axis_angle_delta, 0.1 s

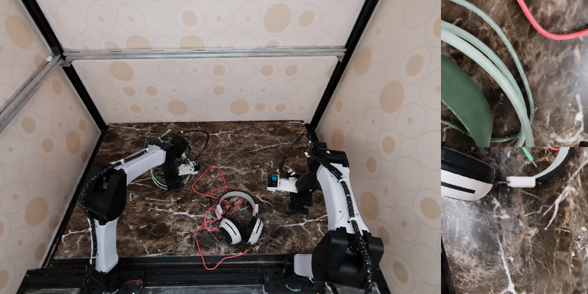R 214 -294 177, 4 30 -95, 99 -17 -1, 93. L 365 130 51, 7 1 -100, -94 -32 -7, 83. Camera -130 -54 880, 64 -1 -77, -2 -100 0

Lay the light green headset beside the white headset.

right position: 0.0 0.0 0.0; rotation: 0.17 0.98 0.09 0.1; gripper: 9.4
left position: 0.0 0.3 -3.2; rotation: 0.32 0.61 0.73 1.8; gripper: 8.3
